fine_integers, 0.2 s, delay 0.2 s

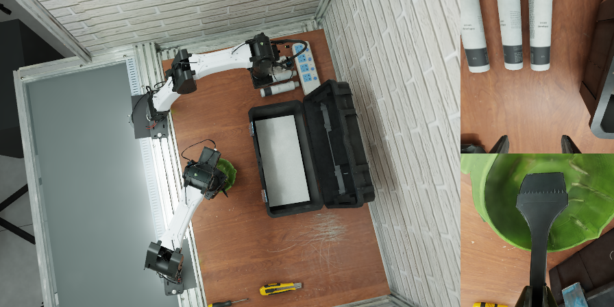R 220 -20 131, 31 -13 -94, 72 68 14, 11. L 410 345 169, 5 1 -100, 13 -99 0, 46. Camera 260 -65 1332, 1 13 -99, 99 -12 -1
22041,-2043,13097,11452,25565,47,1094,41022,34499,16898,-31313,-2082,-753,4581

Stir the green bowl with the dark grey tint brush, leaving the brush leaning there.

25550,-1329,13538,11322,25623,24,0,41036,34498,16884,-31323,-2076,-734,4565
